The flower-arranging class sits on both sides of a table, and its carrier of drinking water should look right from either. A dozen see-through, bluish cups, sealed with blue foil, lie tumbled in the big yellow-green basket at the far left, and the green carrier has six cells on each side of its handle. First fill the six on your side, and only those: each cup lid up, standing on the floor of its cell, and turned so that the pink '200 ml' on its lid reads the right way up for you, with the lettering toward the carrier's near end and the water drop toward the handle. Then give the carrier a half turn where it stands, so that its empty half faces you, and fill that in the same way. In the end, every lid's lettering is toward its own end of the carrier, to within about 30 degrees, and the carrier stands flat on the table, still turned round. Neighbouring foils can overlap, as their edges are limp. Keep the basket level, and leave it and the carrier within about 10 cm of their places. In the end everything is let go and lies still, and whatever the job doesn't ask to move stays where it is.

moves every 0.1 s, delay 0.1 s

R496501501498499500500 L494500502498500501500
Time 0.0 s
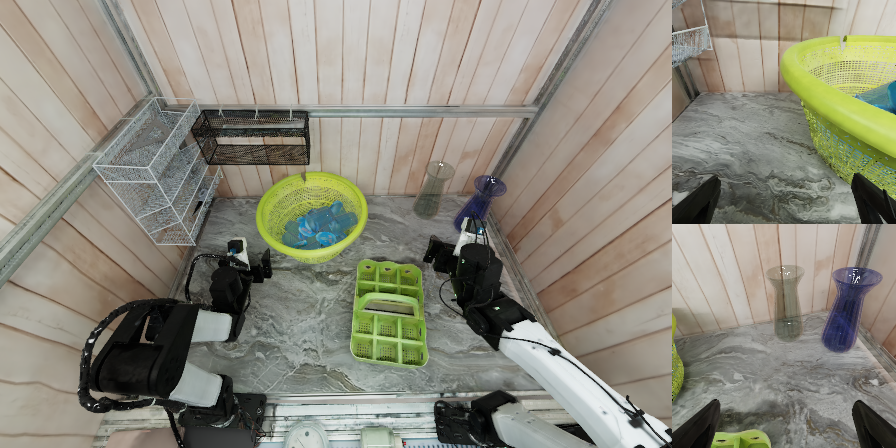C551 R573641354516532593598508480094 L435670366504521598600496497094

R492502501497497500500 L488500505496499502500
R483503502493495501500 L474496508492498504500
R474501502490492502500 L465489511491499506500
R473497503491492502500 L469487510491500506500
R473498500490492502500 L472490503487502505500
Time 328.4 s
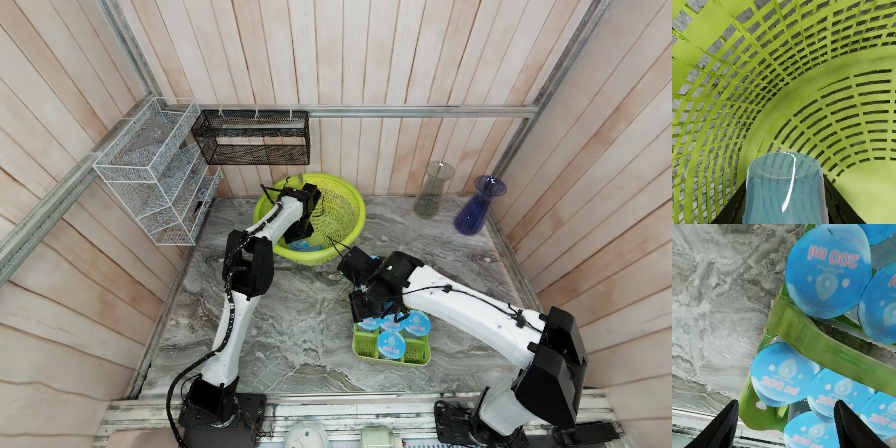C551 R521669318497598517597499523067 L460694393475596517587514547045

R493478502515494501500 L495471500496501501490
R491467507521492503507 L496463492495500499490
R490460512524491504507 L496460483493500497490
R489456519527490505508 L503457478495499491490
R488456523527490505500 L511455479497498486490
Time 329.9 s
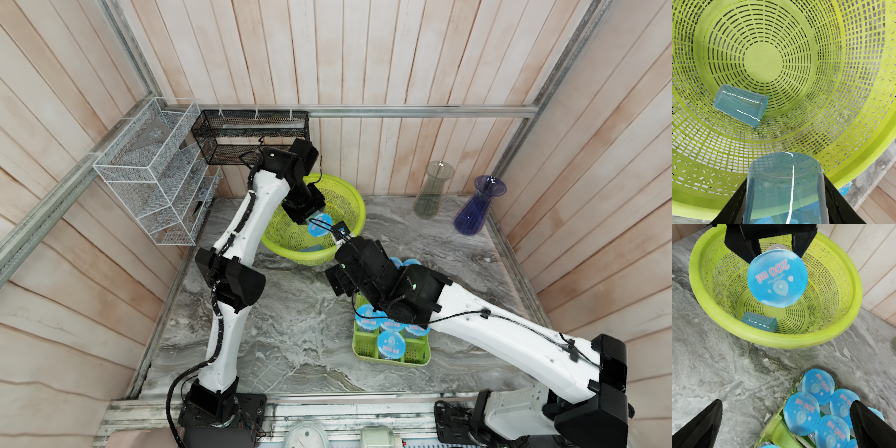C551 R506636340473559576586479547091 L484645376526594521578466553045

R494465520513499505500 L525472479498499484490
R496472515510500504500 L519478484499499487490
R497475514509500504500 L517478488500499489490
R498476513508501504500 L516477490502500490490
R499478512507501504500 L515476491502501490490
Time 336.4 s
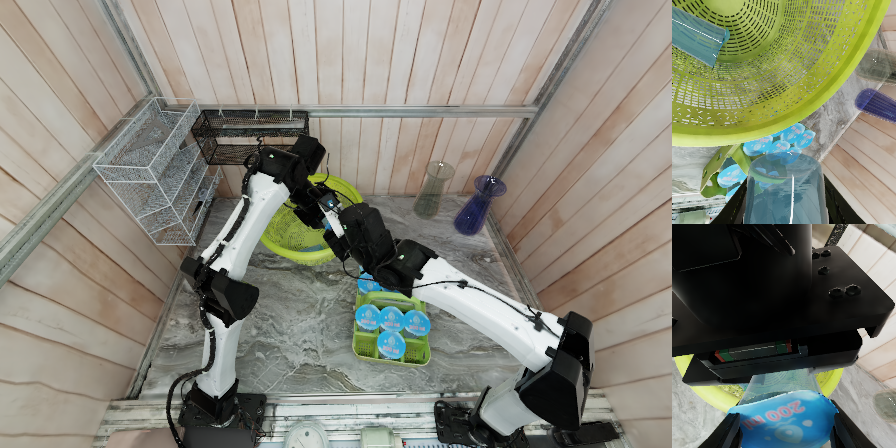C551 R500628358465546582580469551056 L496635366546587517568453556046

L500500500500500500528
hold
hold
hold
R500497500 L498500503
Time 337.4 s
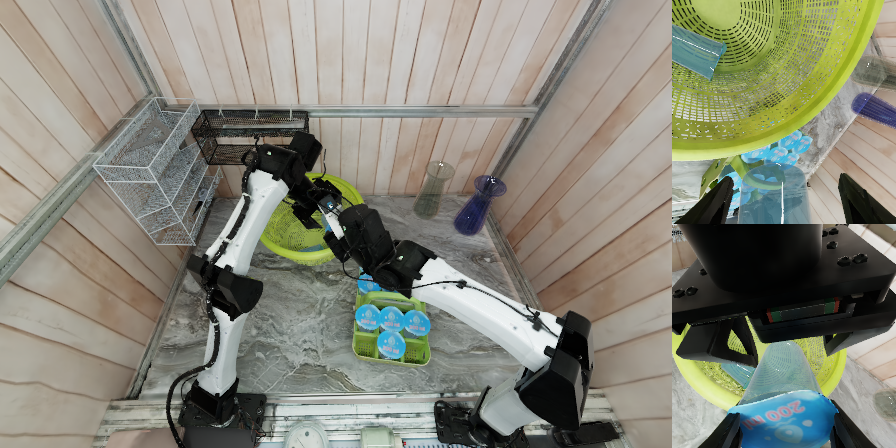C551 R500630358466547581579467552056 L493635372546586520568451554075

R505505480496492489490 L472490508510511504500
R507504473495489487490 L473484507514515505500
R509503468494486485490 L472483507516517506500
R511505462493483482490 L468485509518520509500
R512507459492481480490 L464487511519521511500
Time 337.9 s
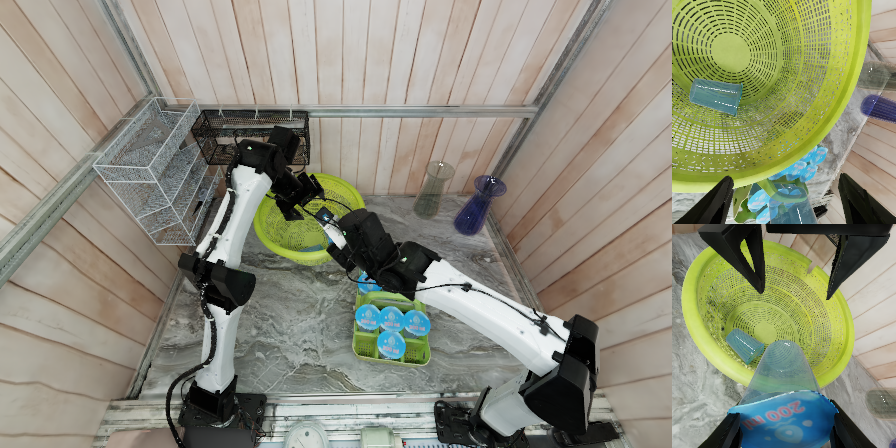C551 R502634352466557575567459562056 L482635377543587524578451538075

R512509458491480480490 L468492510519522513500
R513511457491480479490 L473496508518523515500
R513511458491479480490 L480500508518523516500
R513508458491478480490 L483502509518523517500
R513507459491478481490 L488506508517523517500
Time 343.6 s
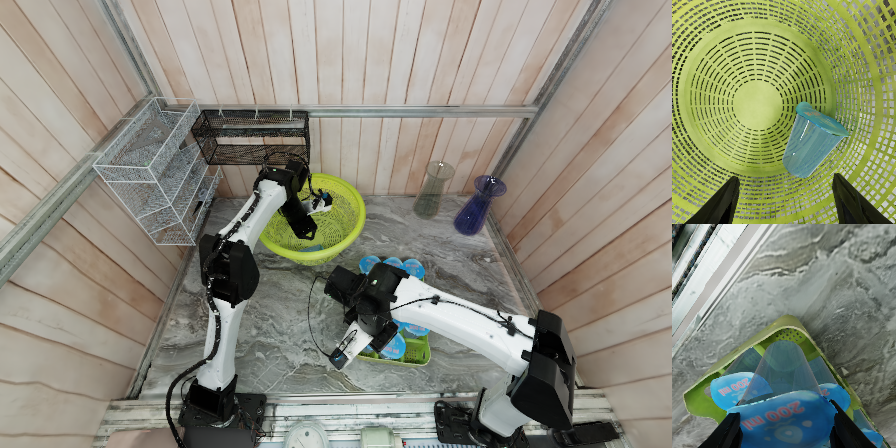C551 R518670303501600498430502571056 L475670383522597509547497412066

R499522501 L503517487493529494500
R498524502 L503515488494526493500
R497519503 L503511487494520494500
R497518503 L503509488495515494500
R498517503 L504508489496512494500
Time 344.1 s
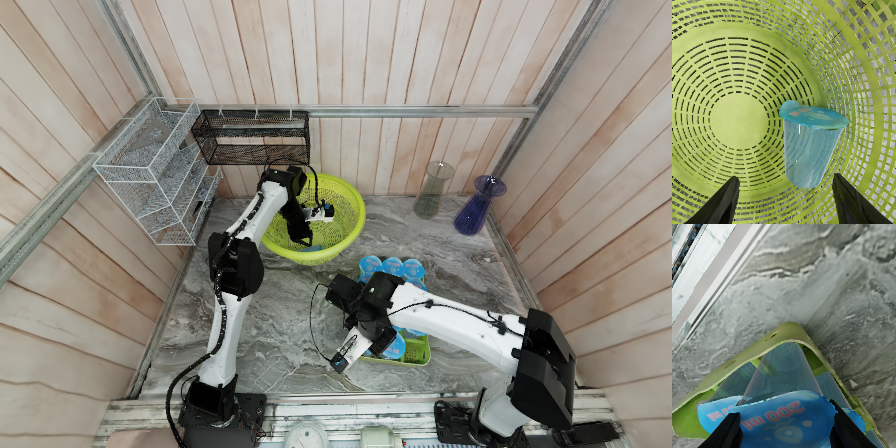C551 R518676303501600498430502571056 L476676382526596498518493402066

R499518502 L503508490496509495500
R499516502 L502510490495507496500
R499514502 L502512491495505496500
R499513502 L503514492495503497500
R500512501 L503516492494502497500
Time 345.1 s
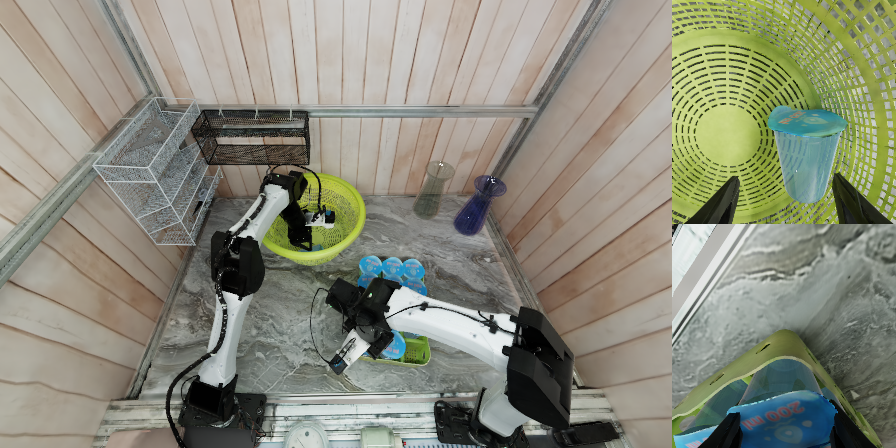C551 R517682303499600499430500572056 L477680381528596494507492401066

R502507500 L503505492496500497500
R501506500 L503503492496500497500
R501503501 L503503492496501497500
R500502501 L503500494497500497500
L502499496
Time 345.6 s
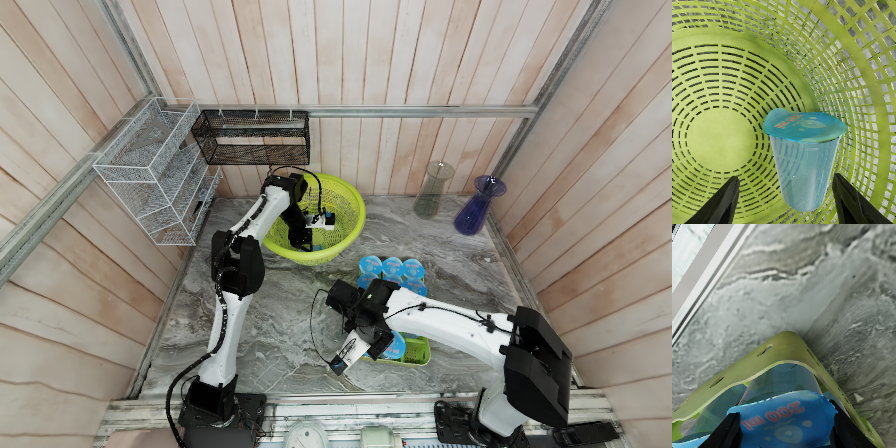C551 R518683303500600499430501572056 L478682380530595492507489401066

L501499496
L500499498
L499497500
L499497500
L499497500
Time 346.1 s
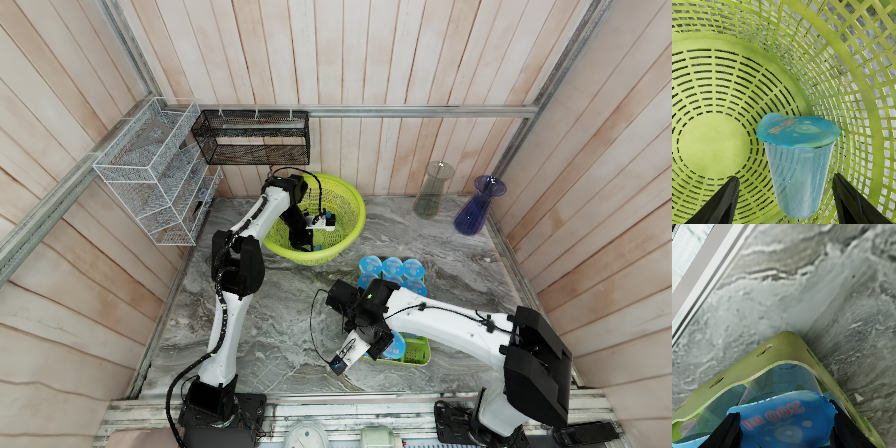C551 R518683303500600499431501572056 L478683379531594490507487401066

L499497500
L499497500
L499497500
L499497500
L499497500
L499498500
L499497501
L499497501
L499497501
L500497501
L500497501
L500498501
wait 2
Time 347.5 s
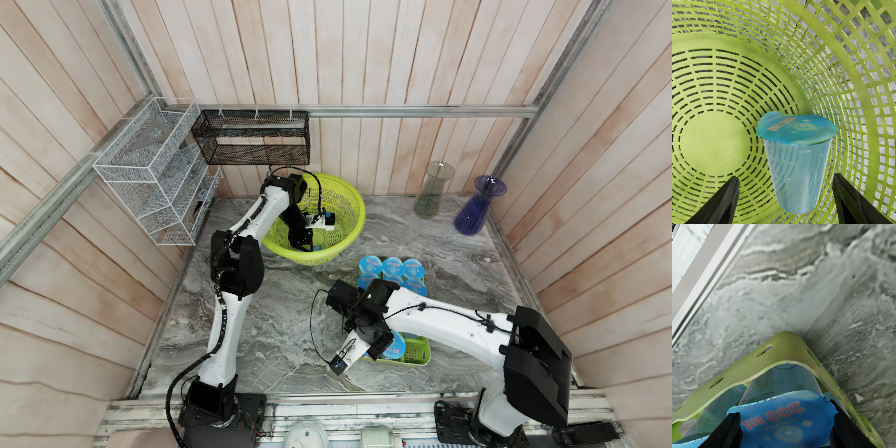C551 R518683303500600499431501572056 L478682379532594490507488401066

hold
hold
R501501500500500500514 L501503500
R501501500500500500512 L501505500
R501497499500499500511 L502509498
R500493499 L504513497
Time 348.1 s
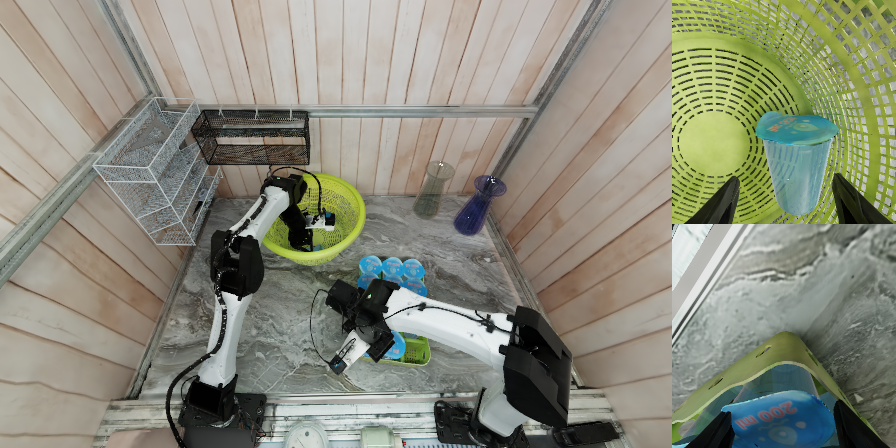C551 R518683303500600499431501572067 L478682379531594490507487401066

R500483498 L505514498
R499473499 L506514500
R499464498 L506511504
R499462498 L506508505
R501466495 L506505505
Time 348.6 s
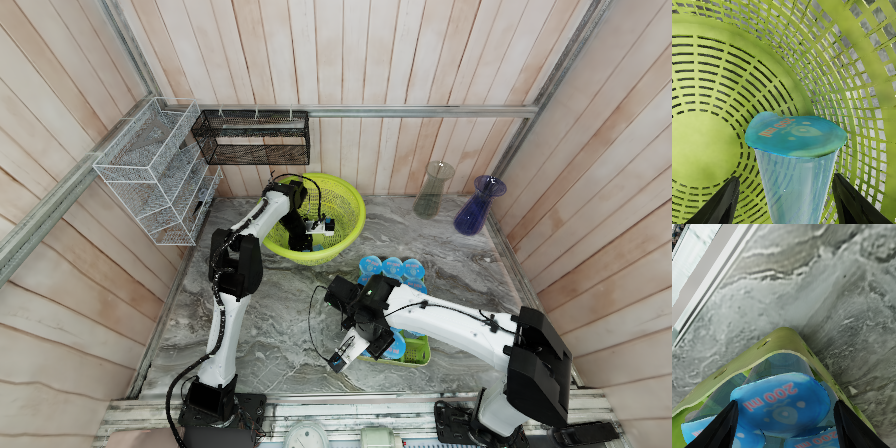C551 R517679303500600499431501572067 L478687378531594490507487401066

R503471494 L505508505501501500495
R503473494 L504512506500501501495
R502477495 L504515507
R501479496 L504519507
R500482496 L503526503
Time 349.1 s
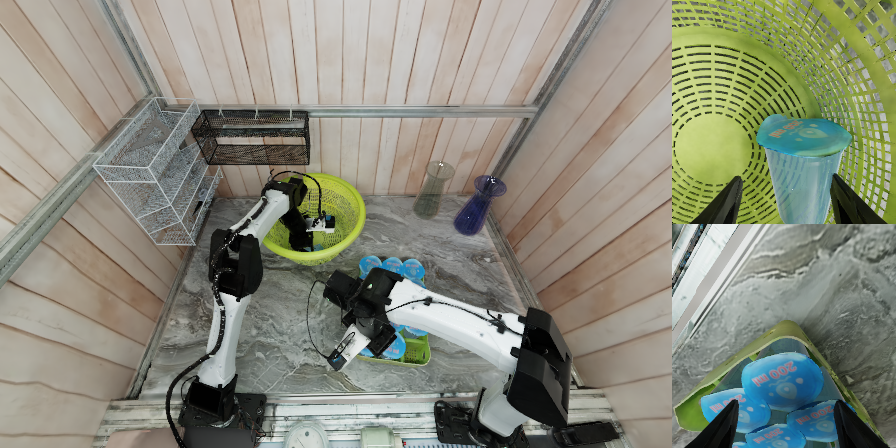C551 R517674303502600498431503572067 L478685380532594493507490401062

R499482496502499502500 L502529502
R499483497502499503500 L502531503
R499482498502499503500 L502533502497500502500
R499484499502499503500 L502533502497500502500
R500488499 L502533502497501502500
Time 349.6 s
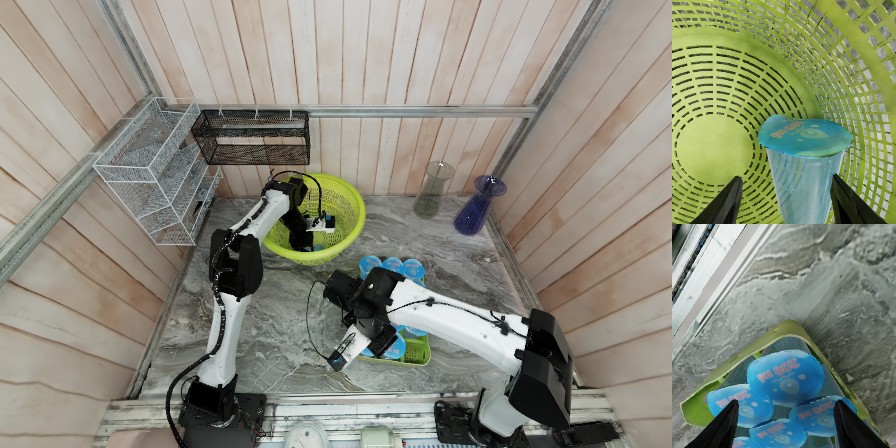C551 R517671302501600498431502572067 L478686380532594493507490401062

R500495499 L502532502497501502500
L502532502497501502500
L502532502497500502500
L502532502497501502500
L502532503
L501531503
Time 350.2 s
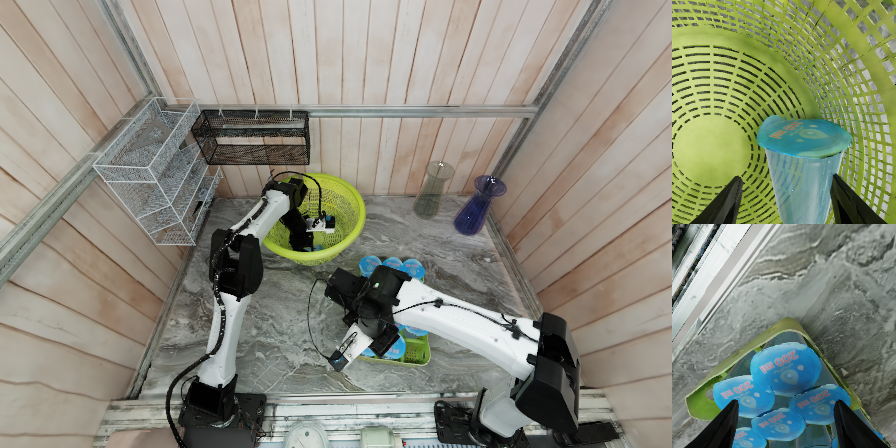C551 R518669302500600499431501572067 L478686379533594492507489401062

L501531504
L501530505
L501530505
L501530505
L501530505
L501529506
L501529506
L500526504498501502500
L499524502496501502500
L498518499493501501500
L497511496491502500500
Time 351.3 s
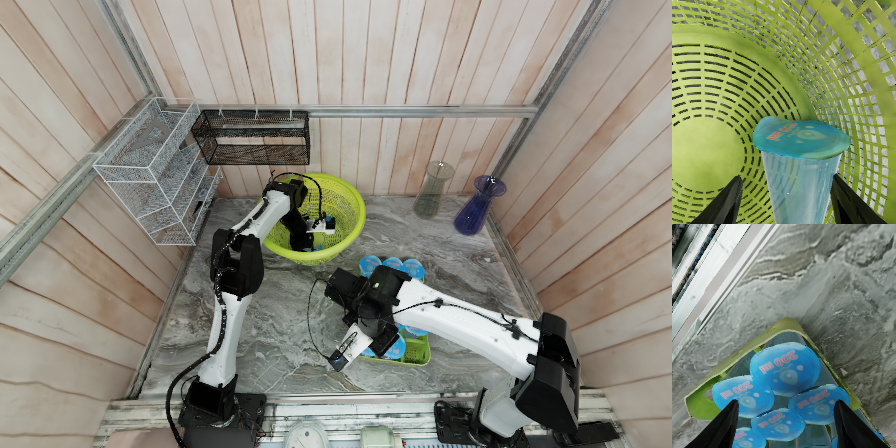C551 R517669302500600499431500572067 L479687378533594489507486401062

L497508494491502500500
L496506492491502499500
L497506492492502499500
L497506493493501499500
L499507493494501499500
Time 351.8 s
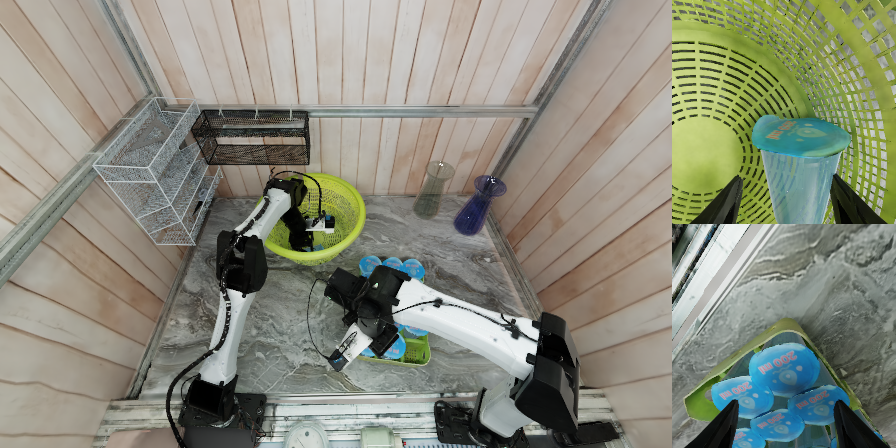C551 R517669302500600499431500572067 L478687379533593484505481402062

L500508492494500499500
L501509493494501499500
L502511492494500499500
L503513492494500499500
L503513492494501499500
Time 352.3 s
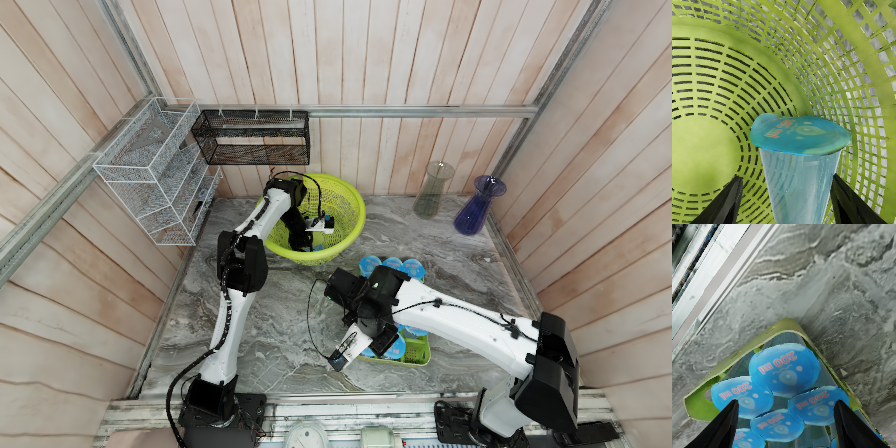C551 R517669302500600499431501572067 L478687378533593483505480402062

L504514493494501499500
L505516494494501499500
L505517495495501499500
L505517497496500499500
L505518500497500499500
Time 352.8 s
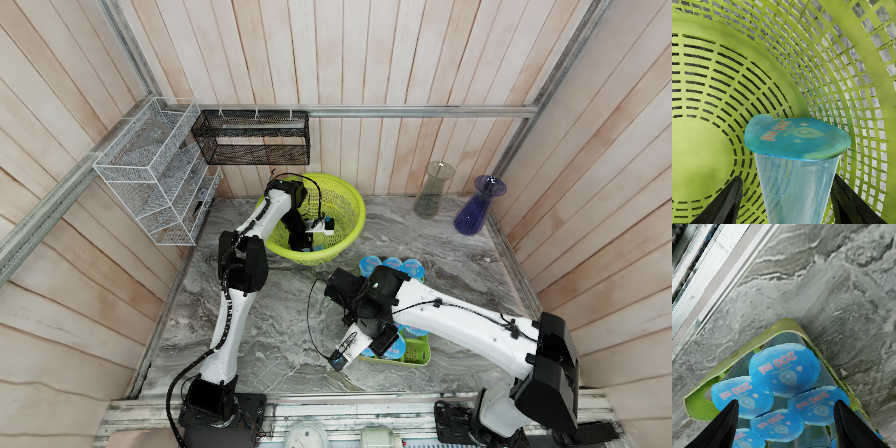C551 R517669302500600499431501572067 L478688377533592480505477403062

L506520501497500499500
L506522502496500499500
L506523503497500500500
L505522504
L504521505
L504520506
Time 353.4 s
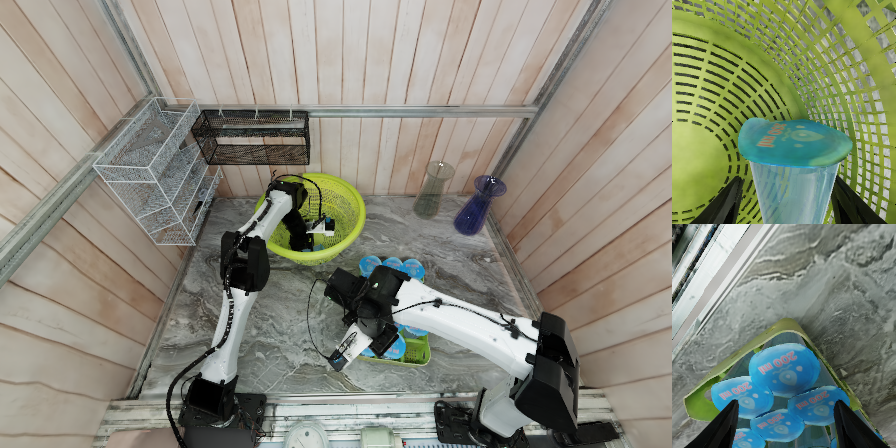C551 R517669302500600499431501572067 L478690377534591477505474403062

L504519506
L504518506
L503518507
L504518506
L503517506
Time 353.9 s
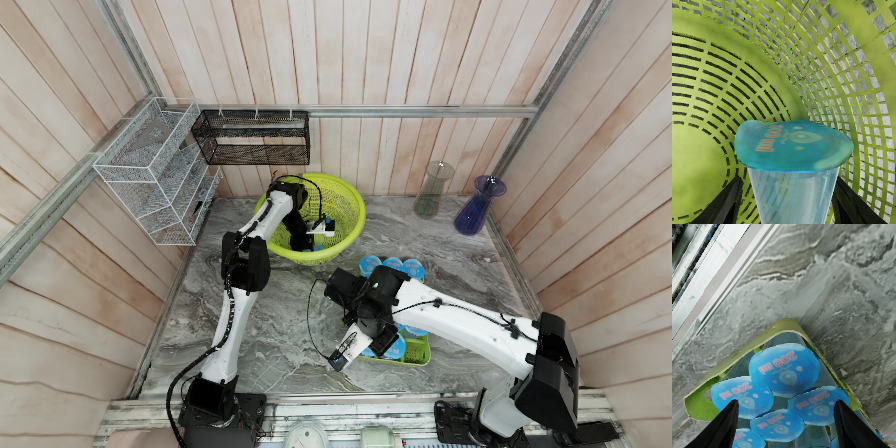C551 R517669302500600499431501572067 L479691377534591477505473404062

L501510504
hold
hold
hold
hold
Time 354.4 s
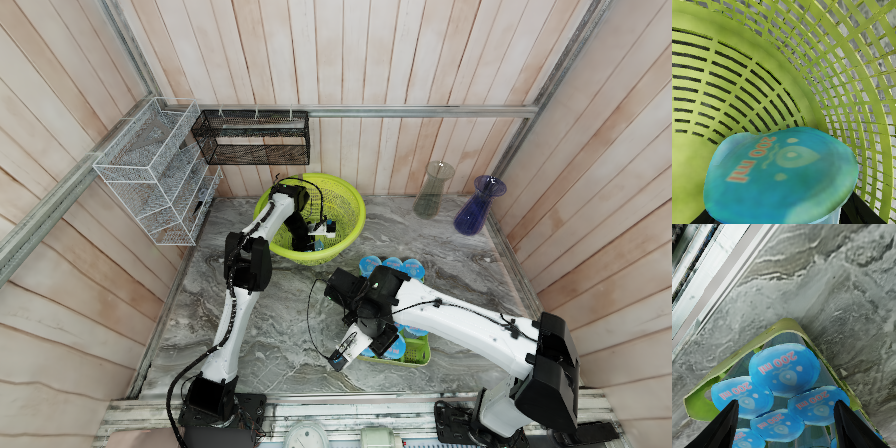C551 R517669302500600499431501572067 L480694378534591478505474403062

L499502499499501501460
L499502499499501501460
L499500498499501500460
L499500497499501500460
L499500497499501500460
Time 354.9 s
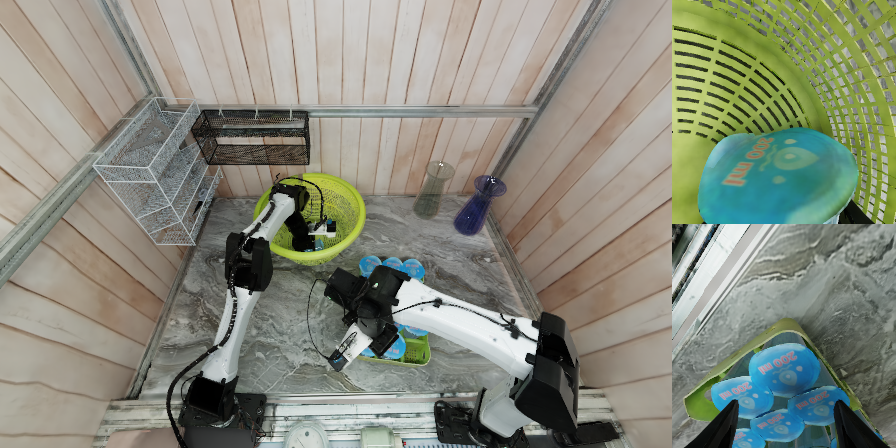C551 R517669302500600499431501572067 L480695379534591478506475403052

L499500497499501500460
L499500497
L499500497
L499500497
L499500498
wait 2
R501498500500503500500
R502496500499505501500
R504491501497511502500
R506487501495517503500
R508481502494523504500
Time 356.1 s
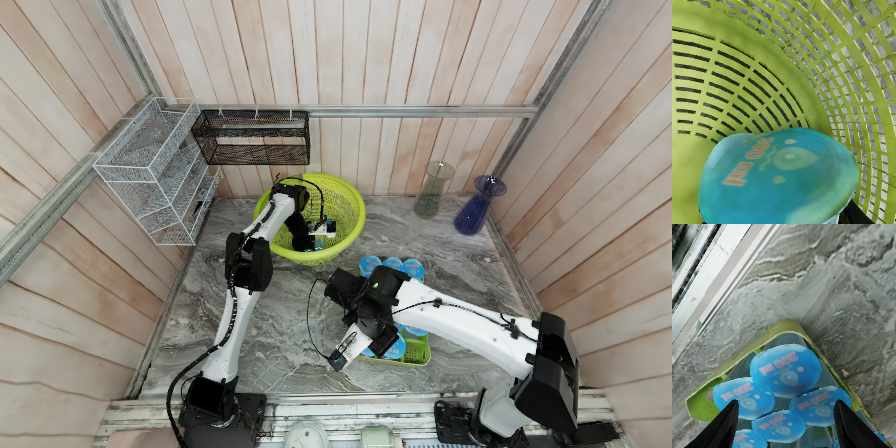C551 R518669302500600498433502574067 L480695379534591478505475403051

R508476503493527506500
R507473502493528507500
R506472501492529507500
R506471500492529507505
R505471500492530507505
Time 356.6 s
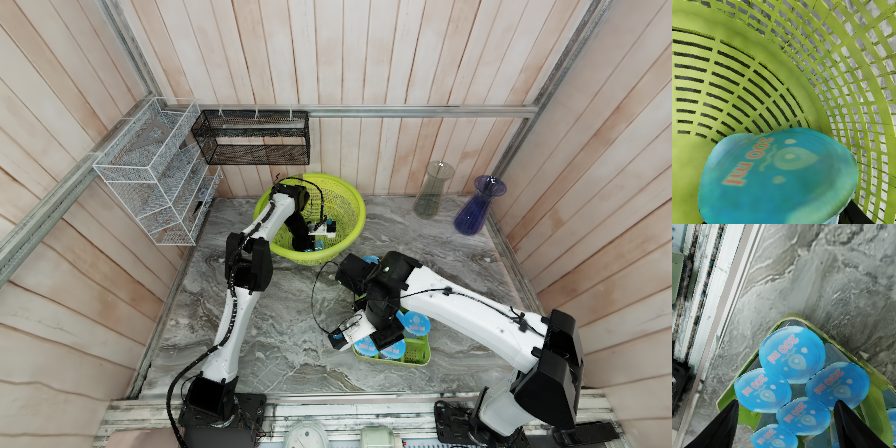C551 R521665303495599489457508590068 L480695379534591478505475403051

R505472499491530507500
R504473499491530507500
R502473499491530507500
R502474499491530507500
R500474500491530507500
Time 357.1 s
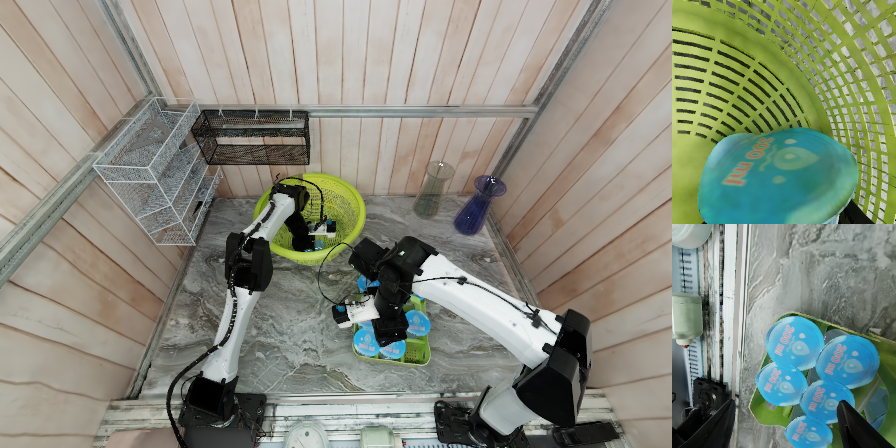C551 R523660304487597481488517598072 L480695379534591478505475403051

R500474501490530506500
R499474502490530506505
R498475502489529506505
R498477503489529506500
R497477503488529506500
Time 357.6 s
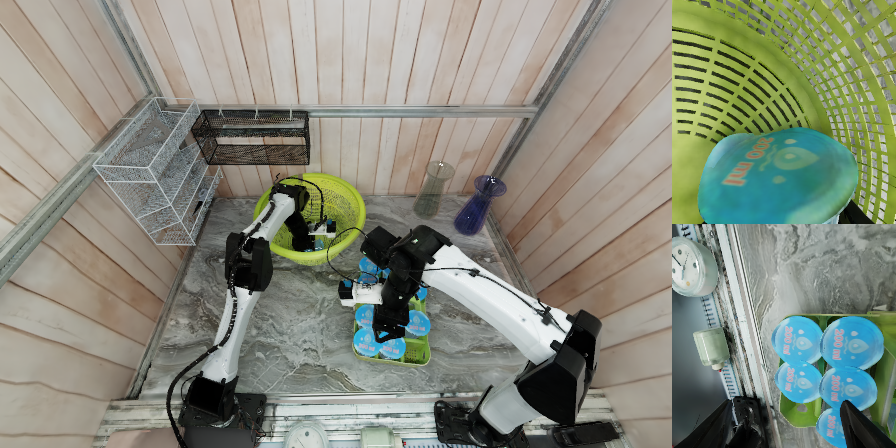C551 R523656305477594475520529593076 L480695379534591478505475403051

R496478505488529505500 L499496501501500500490
R495478505488529505500 L498492503
R495480507487528505500 L496481508505500499490
R494481508486528505500 L494469513508500498490
R494482509486528505505 L493456515511500497490
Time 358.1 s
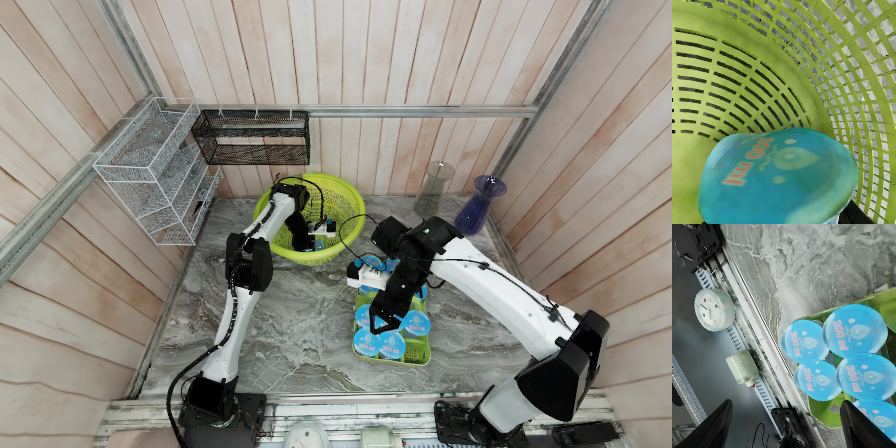C551 R523651306466590472547543577076 L479694380533592479504476403051

R493483510486527504505 L492443515513499495490
R494486507489521504500 L491449509509498496490
R493486509490519504500 L493442503509499496490
R493486509490519504500 L497429501512500496490
R494486511491518504500 L499426498513500495490
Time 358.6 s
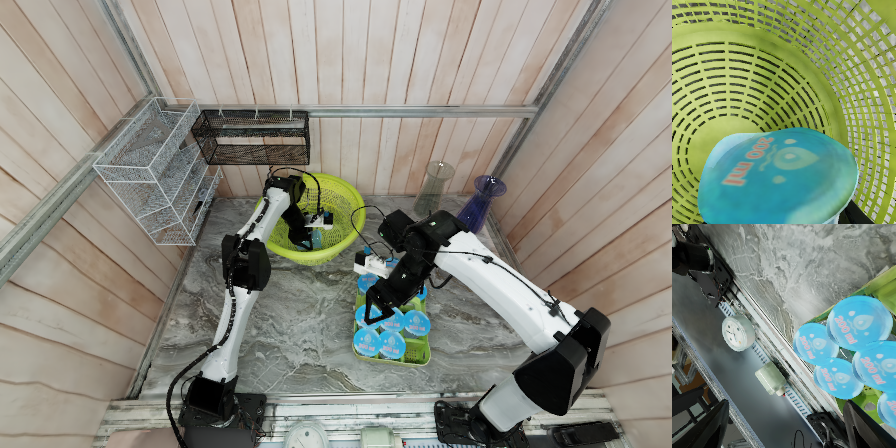C551 R521649308457585469564553556081 L477687385534593488502487401051

R494487512491518504500 L501420492514500496490
R494486513491518504500 L503418488514500496490
R493486513490518504500 L504420487514500496490
R494487512493514504500 L505438489511500496490
R494488512493514504500 L504443482509500497490
